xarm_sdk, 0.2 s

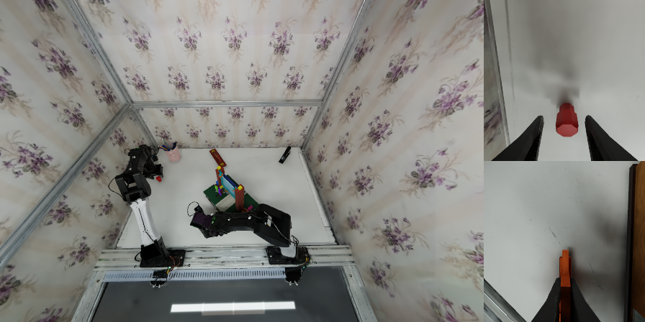R 146 100 30, 32 31 -90, 69 -72 -1, 9. L 462 475 37, 4 2 -100, 21 -98 -2, 52. Camera -128 -71 883, 65 -1 -76, -2 -100 0
right.set_servo_cartesian([146.0, 100.4, 29.7, -179.7, -26.4, 43.8])
right.set_gripper_position(92)
left.set_servo_cartesian([461.7, 475.3, 37.4, -179.1, -2.3, 11.9])
left.set_gripper_position(529)

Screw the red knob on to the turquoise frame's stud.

right.set_servo_cartesian([143.8, 101.5, 28.5, -180.0, -26.8, 45.0])
right.set_gripper_position(0)
left.set_servo_cartesian([458.8, 471.3, 29.1, -179.6, -0.2, 11.5])
left.set_gripper_position(524)
